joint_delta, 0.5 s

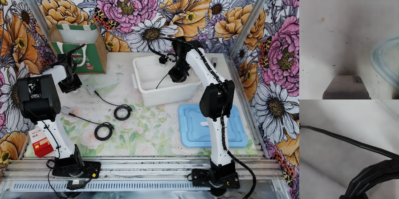R joints 20 134 132 -79 -4 -34, 453 -117 127, 15 12 -98, 81 -58 5, 15. L joints 15 110 75 -35 -8 -21, 407 433 49, 29 20 -93, 59 -81 1, 34. Camera -162 -7 844, 55 2 -83, 6 -100 2

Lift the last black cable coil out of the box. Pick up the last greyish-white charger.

R501363484551498502485 L513448533342650486466
